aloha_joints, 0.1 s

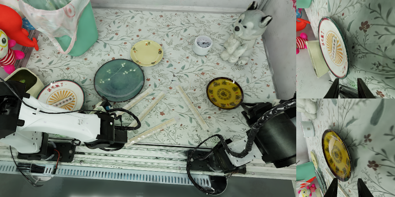R joints -64 84 34 -45 -49 -7, 193 -418 50, 66 35 -66, -56 -34 -75, 30. L joints -82 99 44 -75 -34 -55, 110 200 57, 49 59 -64, -41 -49 -77, 30. Camera -98 -76 717, 43 3 -90, 6 -100 -1
[-1.433, 1.720, 0.774, -1.307, -0.592, -0.956, 0.33, -1.126, 1.469, 0.595, -0.788, -0.862, -0.117, 0.33]

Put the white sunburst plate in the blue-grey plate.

[-1.428, 1.773, 0.742, -1.299, -0.639, -0.993, 0.33, -1.116, 1.477, 0.581, -0.793, -0.898, -0.111, 0.33]
